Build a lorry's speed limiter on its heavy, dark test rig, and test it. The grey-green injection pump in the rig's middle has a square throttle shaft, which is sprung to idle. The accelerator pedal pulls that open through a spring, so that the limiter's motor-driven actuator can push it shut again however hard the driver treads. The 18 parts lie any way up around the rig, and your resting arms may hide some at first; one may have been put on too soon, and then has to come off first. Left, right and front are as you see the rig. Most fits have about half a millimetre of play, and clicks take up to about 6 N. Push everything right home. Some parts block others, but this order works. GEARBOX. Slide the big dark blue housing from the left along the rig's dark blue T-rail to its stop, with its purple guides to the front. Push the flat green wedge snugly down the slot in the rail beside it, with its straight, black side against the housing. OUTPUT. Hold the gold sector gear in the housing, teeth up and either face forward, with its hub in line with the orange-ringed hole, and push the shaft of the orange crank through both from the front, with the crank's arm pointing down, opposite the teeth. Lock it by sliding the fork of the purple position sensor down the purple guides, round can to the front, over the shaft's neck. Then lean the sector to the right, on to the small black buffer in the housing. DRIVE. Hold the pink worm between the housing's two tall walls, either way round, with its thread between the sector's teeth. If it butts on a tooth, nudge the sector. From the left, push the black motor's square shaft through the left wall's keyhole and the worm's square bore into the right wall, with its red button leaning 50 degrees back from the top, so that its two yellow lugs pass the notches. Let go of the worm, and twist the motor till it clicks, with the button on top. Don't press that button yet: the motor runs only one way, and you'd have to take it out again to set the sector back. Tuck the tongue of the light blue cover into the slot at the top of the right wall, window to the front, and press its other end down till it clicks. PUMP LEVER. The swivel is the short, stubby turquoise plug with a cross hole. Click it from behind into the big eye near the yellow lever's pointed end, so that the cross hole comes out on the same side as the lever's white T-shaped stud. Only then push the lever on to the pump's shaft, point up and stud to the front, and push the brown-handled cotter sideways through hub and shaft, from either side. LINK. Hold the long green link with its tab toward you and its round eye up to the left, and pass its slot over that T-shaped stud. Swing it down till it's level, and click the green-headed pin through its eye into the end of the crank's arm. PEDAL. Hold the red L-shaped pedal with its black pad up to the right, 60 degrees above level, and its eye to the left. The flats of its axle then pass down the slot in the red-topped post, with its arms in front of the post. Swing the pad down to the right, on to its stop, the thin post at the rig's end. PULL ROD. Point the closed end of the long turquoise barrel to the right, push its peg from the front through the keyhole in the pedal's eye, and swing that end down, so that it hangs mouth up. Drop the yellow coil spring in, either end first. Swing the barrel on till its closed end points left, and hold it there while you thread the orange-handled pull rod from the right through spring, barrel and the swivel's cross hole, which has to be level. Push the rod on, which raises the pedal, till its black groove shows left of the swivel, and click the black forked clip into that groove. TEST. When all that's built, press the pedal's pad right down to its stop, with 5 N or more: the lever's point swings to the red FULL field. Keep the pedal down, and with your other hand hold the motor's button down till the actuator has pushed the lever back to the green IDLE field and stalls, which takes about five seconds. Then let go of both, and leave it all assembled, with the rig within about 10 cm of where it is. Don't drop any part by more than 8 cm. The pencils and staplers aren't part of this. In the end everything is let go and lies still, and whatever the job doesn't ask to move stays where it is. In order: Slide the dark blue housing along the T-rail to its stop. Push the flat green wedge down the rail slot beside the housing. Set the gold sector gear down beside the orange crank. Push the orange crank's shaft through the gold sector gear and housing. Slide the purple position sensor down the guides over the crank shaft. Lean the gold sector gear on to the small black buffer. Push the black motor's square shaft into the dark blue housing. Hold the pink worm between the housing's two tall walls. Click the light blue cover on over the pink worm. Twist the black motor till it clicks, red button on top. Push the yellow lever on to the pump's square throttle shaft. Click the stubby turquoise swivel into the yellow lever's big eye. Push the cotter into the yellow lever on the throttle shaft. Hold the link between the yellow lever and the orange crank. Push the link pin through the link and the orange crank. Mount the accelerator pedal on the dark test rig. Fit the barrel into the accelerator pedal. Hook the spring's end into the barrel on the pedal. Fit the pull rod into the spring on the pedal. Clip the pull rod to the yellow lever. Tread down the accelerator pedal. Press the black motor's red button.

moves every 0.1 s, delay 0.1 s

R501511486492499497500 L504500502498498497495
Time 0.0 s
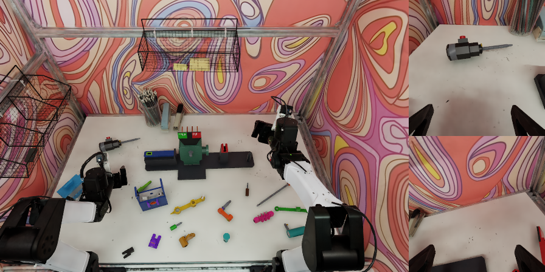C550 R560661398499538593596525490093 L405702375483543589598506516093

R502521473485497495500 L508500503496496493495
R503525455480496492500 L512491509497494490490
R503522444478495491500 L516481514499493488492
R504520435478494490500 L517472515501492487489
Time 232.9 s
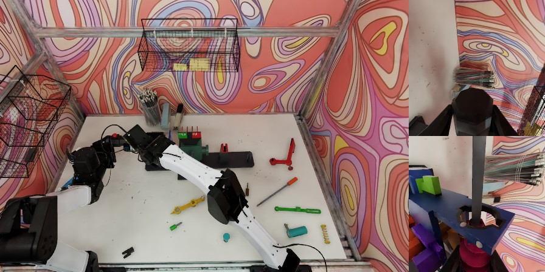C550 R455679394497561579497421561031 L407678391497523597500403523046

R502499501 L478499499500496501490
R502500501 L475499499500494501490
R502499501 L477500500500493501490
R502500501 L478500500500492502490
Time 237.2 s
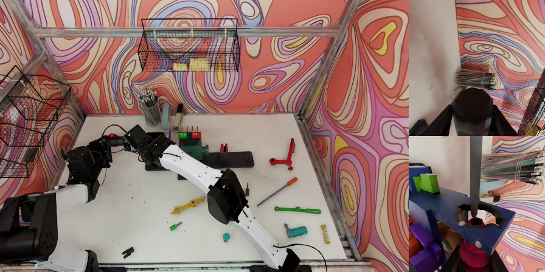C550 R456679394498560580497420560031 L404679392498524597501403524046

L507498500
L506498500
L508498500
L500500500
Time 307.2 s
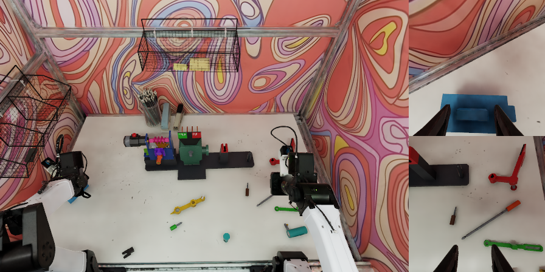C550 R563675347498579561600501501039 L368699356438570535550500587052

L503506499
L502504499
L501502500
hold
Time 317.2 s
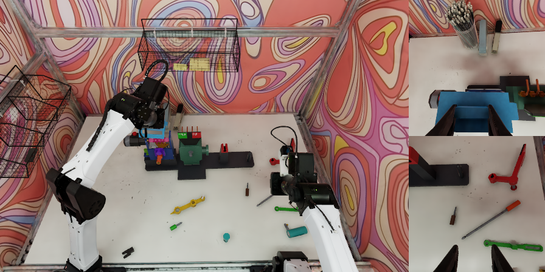C550 R563675347498579561600501501038 L452651394487577562599513503036

L498515509498499504490
L498515509498499504490
L497515509498499504490
L498512508499499504490
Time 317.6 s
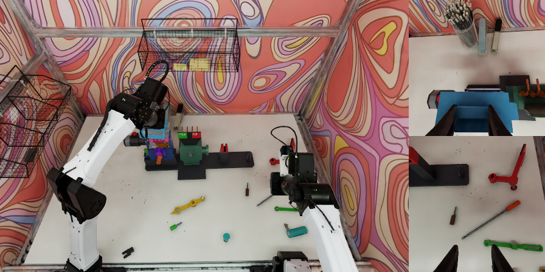C550 R563675347498579561600501501038 L453651394488578561599513503036

L497505505500499503490
L496500504
L496497503
L496497502
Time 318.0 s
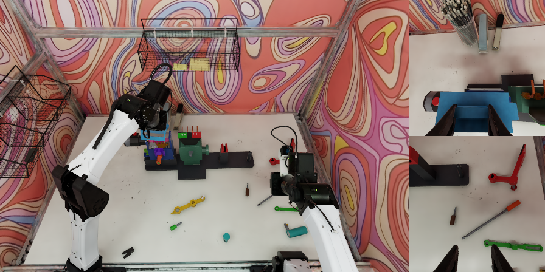C550 R563675347498579561600501501038 L453655396485579559599516503036

L498498502
hold
hold
hold
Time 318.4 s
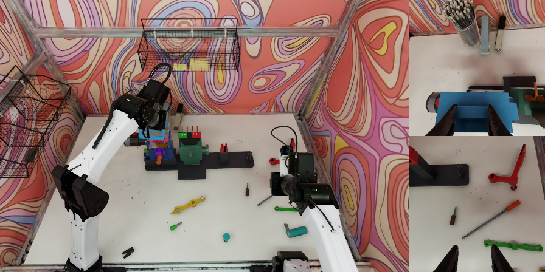C550 R563675347498579561600501501038 L452655396484578560599517504036

hold
L500499500
L498500500
L498500500
L497501500
L498501499
hold
L500502498
L500502498
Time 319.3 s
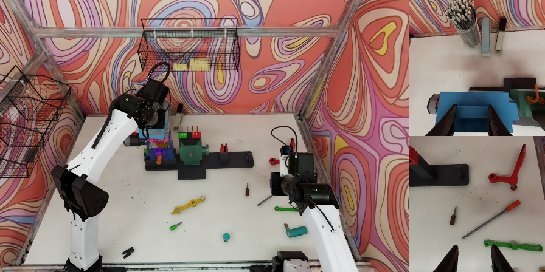C550 R563675347498579561600501501038 L451654397484578561599517504036

L500502498
L499501498
L500499498
L500498498
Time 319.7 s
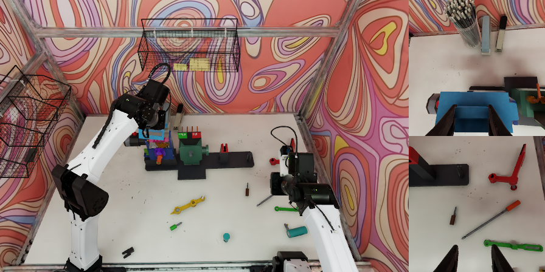C550 R563675347498579561600501501038 L451656397484578560598517504036

L500497499
L500497499
L500496499
L500497499
L500496499
L500497499
L500497499
L500497499
L500498499
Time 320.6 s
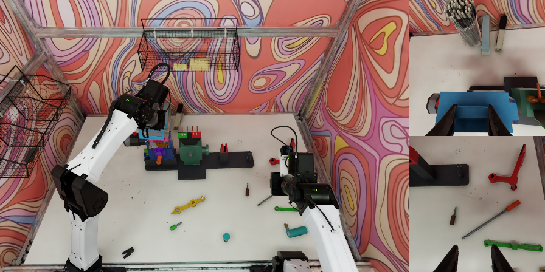C550 R563675347498579561600501501038 L451655396484578560598517504036

hold
hold
hold
L501502501501499500490
L502503501
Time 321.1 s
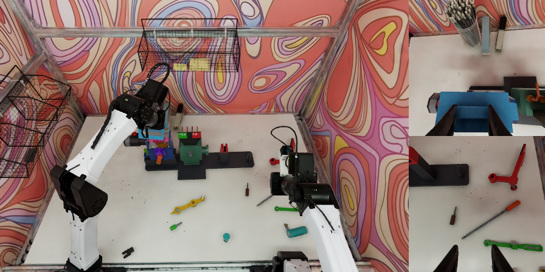C550 R563675347498579561600501501038 L451655396484578560599517504036

L503504501
L504503500
L504502499
L502501498
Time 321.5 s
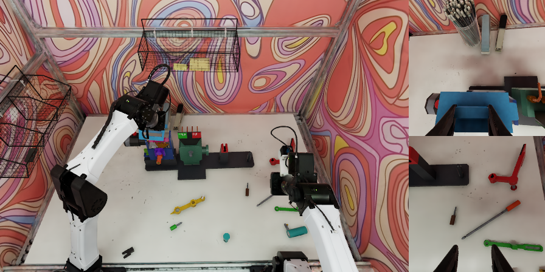C550 R563675347498579561600501501038 L451657396484579560598517504036

L502498500504499499490
L502496501506499499490
L503494502508499499490
L504493503510500499490
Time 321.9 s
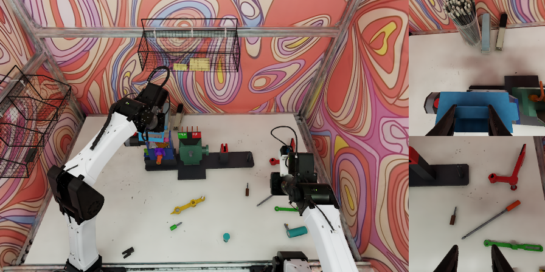C550 R563675347498579561600501501038 L451657396485578561599516504036

L505494502511500500490
L505494501512500501490
L506495501512500501490
L505496501512500501490
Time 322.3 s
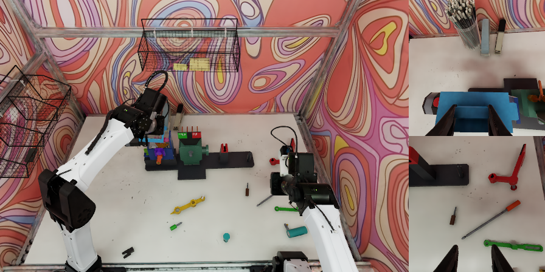C550 R563675347498579561600501501038 L451658394486574566599515505036

L504499501510500501490
L504503501508500501490
L503507502506500501490
L504511503504500501490
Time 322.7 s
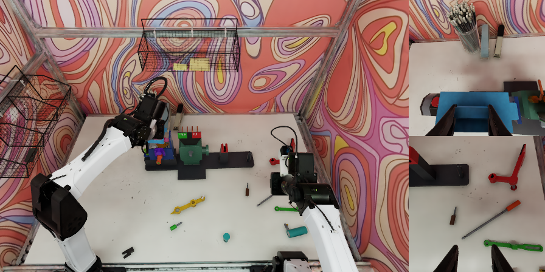C550 R563675347498579561600501501038 L451659393486569571599515505036

L502513503
L501518504
L501519503500499502490
L501516502499499502490
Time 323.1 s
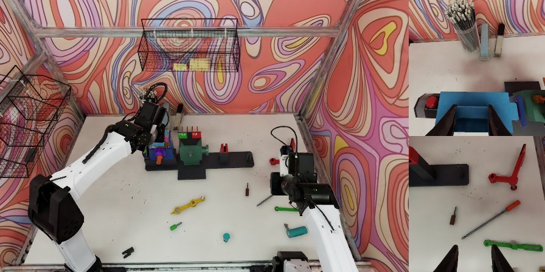C550 R563675347498579561600501501038 L451662393486567573599515505036

L501514501
L501513501
L502511501
L502511501
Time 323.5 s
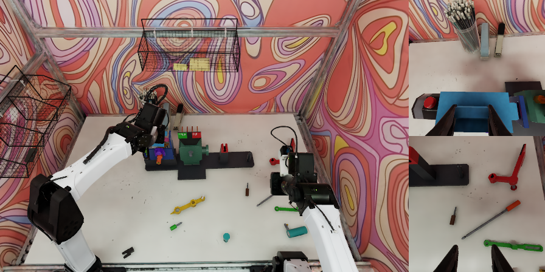C550 R563675347498579561600501501038 L451664393486567573599515505036

L501511501
L500511501
L500510501
L501510501
L502510500
L502510500
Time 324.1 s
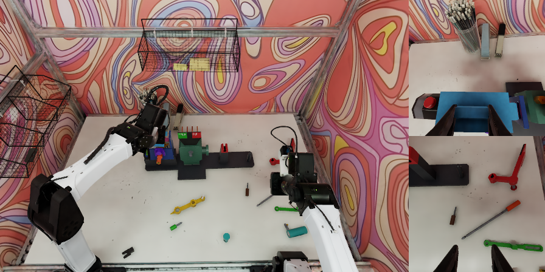C550 R563675347498579561600501501038 L451664393485566573598516505036

L501509501
L501509500
L502509500
L502509500
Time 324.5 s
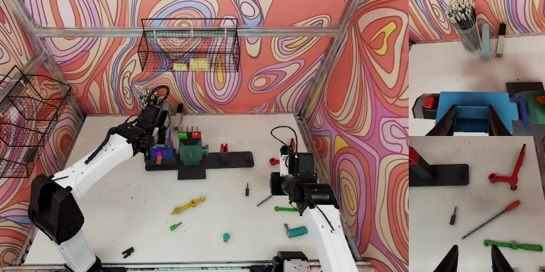C550 R563675347498579561600501501038 L451664393484566573598517506036

L502509500
L502509500
L502509500
L502509500
L502509500
L500509498495500500490
L497509496492500501490
L497506496490500501490
L497502496488500501490
L496497495487499500490
L495492495488499499490
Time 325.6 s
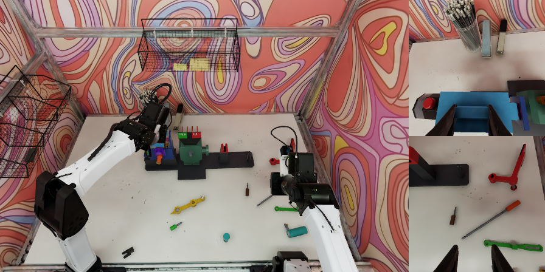C550 R563675347498579561600501501038 L451664394482569570598520505036

L495487495489498498490
L495483496491499498490
L496478497493499498490
L496473499495499497490
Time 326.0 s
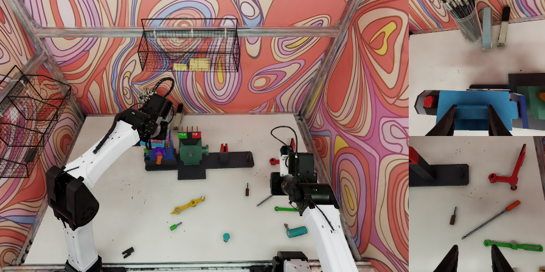C550 R563675347498579561600501501038 L451664394481577561598521504036

L498467504500500496490
L500462509505500495490
L500462509508500495490
L500462509510500495490
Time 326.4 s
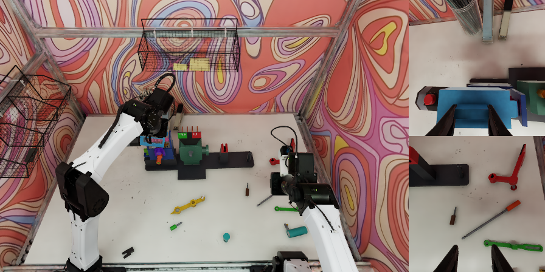C550 R563675347498579561600501501038 L451664394480583553598521504036

L500462509511501495490
L500462509512501495490
L500462509512501496490
L500462509512501496490
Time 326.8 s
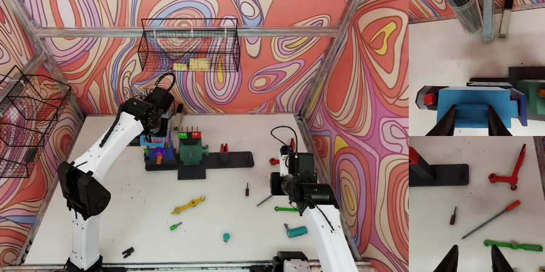C550 R563675347498579561600501501038 L451664394480583552598521504036

L500463509512501496490
L500464509512501497490
L501465509512501498490
L501466509512500498490
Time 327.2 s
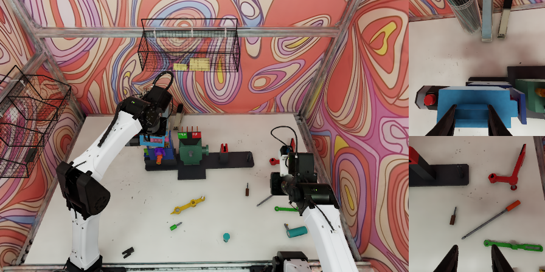C550 R563675347498579561600501501038 L451663393482584551598519503036

L500469509512500499490
L498491509507498500490
L497529496491498504490
L498552492482499506490
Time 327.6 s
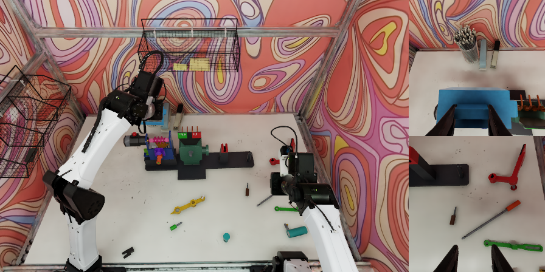C550 R563675347498579561600501501038 L452641399488568572599511507036

L499554490481500505490
L498544488484500504490
L498525488489500502490
L499507492495500499490
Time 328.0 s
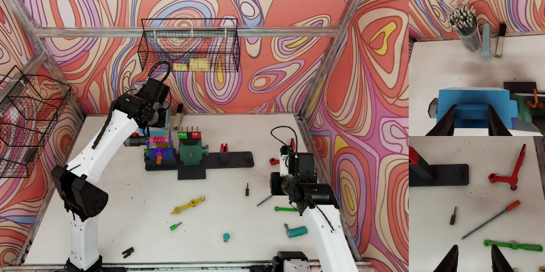C550 R563675347498579561600501501038 L451654398483576563598518505036

L500500495
L500498497
L500497499
L500496500
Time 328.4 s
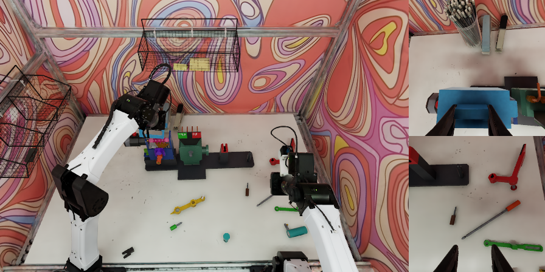C550 R563675347498579561600501501038 L451656396483579560598517505036

L499496500
L500496500
L500496500
L499497497499500500490
L498498494497499500490
L498499492495499500490
L499503493494499500490
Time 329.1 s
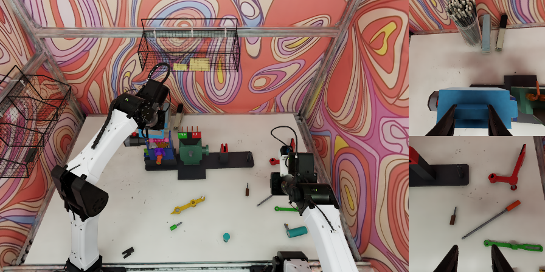C550 R563675347498579561600501501038 L451654395484579559599516505036

L500509494492499501490
L501515498492499501490
L502516500493499501490
L501515501495499501490
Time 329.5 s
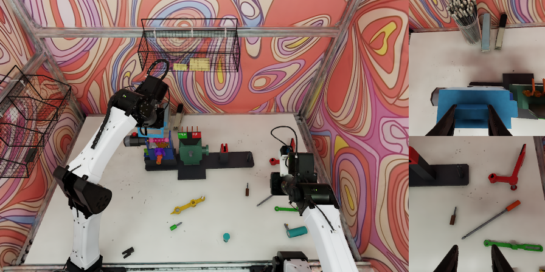C550 R563675347498579561600501501038 L451652394485581557599515505036

L501513502497500501490
L501512502
L501514501
L502511500
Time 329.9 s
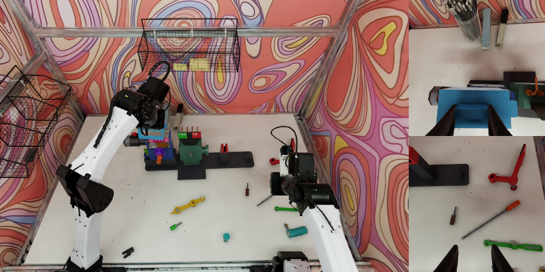C550 R563675347498579561600501501038 L451655394484582555599516505036

L504506499
L504498500
L504496500503500498490
L504497500504501499490
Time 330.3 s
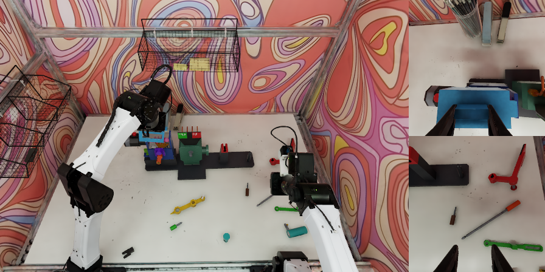C550 R563675347498579561600501501038 L451658394483583553598517505036

L505498500506501499490
L505498500507501499490
L504497501508501499490
L504497501507501499490
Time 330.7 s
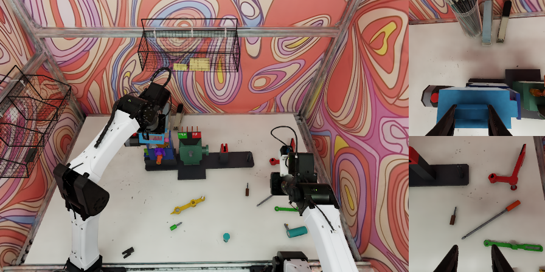C550 R563675347498579561600501501038 L451660393483583553598516505036

L504500501505501499490
L504501502504501500490
L503504502503501500490
L502507502
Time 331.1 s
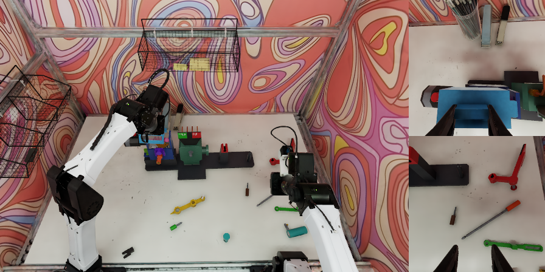C550 R563675347498579561600501501038 L451660393485581556599514506036

L502507503
L501506502
L501505501501501501490
L502503500
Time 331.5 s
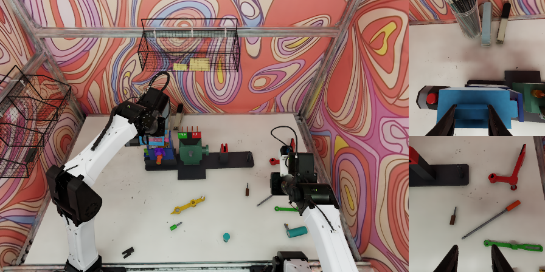C550 R563675347498579561600501501038 L451662393485581557599514506036

L502502500
L502502500
L502502500
L502502500
L502502500
hold
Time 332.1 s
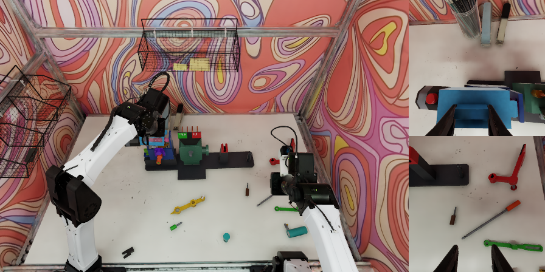C550 R563675347498579561600501501038 L451662393485581557599514506036

hold
hold
hold
hold
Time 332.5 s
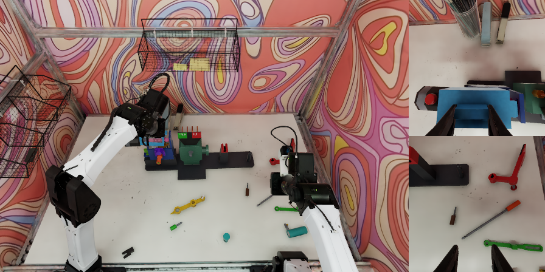C550 R563675347498579561600501501038 L451663393485581557599515505036

hold
L503500501
L505500501501500499490
L505502501
L505503501
L505505502
L505505502
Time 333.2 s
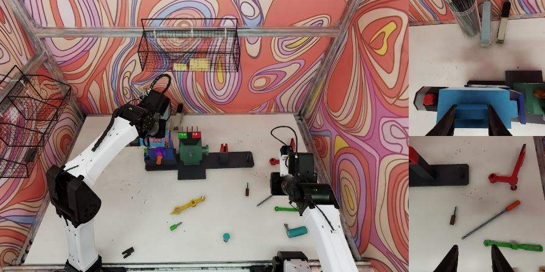C550 R563675347498579561600501501038 L451664393484580557599516505036

L504505501
L504505501
L503506500
L503507500500501498490
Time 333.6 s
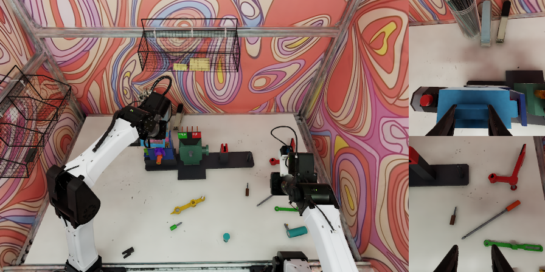C550 R563675347498579561600501501038 L451665393484580558599516505036

L503507500
L503507501
L503507501
L503507501
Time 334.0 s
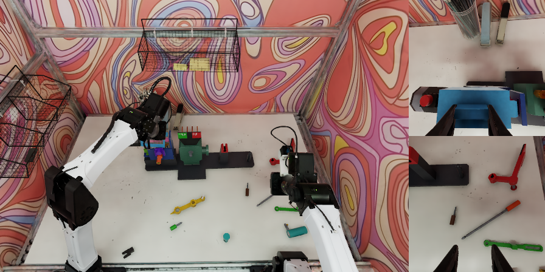C550 R563675347498579561600501501038 L451665393484579559599516505036

L503507501
L503507501
L503505500
L503504500
L503504500
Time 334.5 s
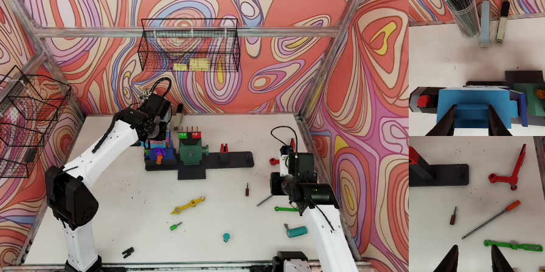C550 R563675347498579561600501501038 L451666393485579559599516505036

L502503500
L501503501
L501503501
L501502500
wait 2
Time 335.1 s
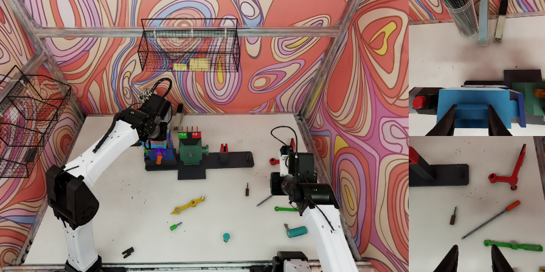C550 R563675347498579561600501501038 L452667393486580558599515504036

hold
L499500500
L500501500500498500490
L501501500
L502502500
L502500500
L503499500
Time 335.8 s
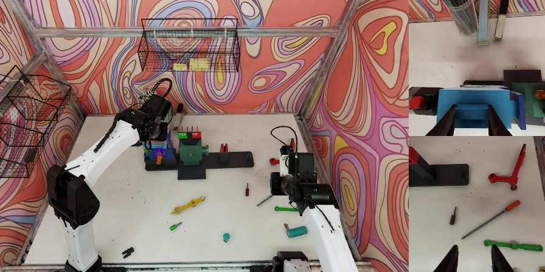C550 R563675347498579561600501501038 L452668393486581558599514505036

L505498500
L506499500
L507498500
L508498500
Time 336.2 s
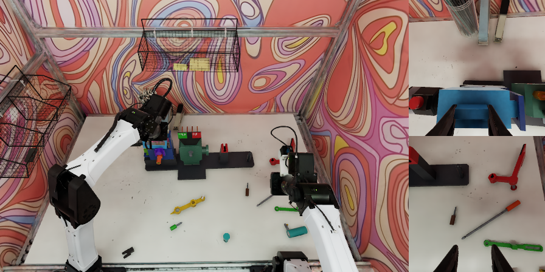C550 R563675347498579561600501501038 L452668393486581557599513506036

L506498501
L505499501
L505499501
L505499501
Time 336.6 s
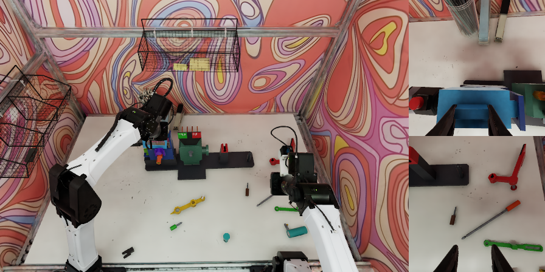C550 R563675347498579561600501501038 L452668393485581557599514506036

L505499501
L505499501
L504499501
L504499501
L500500500500500500490
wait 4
L501500500500501499490
L505500499500502498490
L508501498500502498490
L510500498500502498490
L512500499500502497490
L513500499500502497490
L514500499500503497490
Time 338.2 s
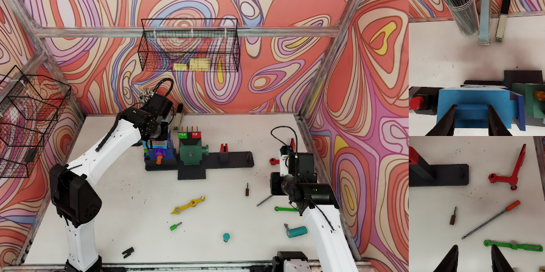C550 R563675347498579561600501501038 L452667393484581557599515506036

L512500500500502497490
L510500500
L508500500500501498490
L507500501
